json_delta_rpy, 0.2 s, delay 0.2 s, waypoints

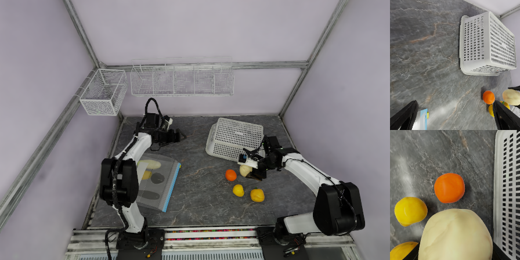R 272 -203 97, 17 44 -88, 96 -25 7, 65. L 429 156 164, 39 -63 -67, -21 -77 60, 95. Camera -116 78 886, 64 -2 -77, -2 -100 0

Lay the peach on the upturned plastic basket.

{"right": {"position": {"x": 13.9, "y": -3.6, "z": 10.5}, "rotation": {"roll": 0.3, "pitch": 0.6, "yaw": 0.0}, "grip": 0.64}, "left": {"position": {"x": -0.2, "y": -0.3, "z": 0.2}, "rotation": {"roll": 0.5, "pitch": 0.5, "yaw": 0.1}, "grip": 1.00}}
